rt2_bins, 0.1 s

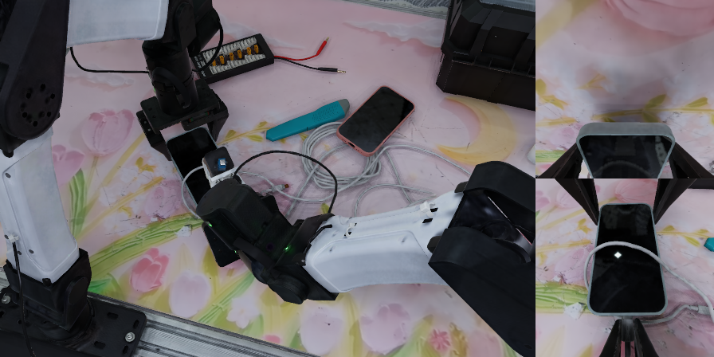R 202 142 46, 56 52 -64, 68 -73 0, 9. L 304 237 46, -10 -9 -99, 68 -73 -1, 74. Camera -126 -15 720, 50 15 -85, 26 -96 -1

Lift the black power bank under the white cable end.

0 125 125 125 124 130 129 255 130 130 128 131 126 129 163
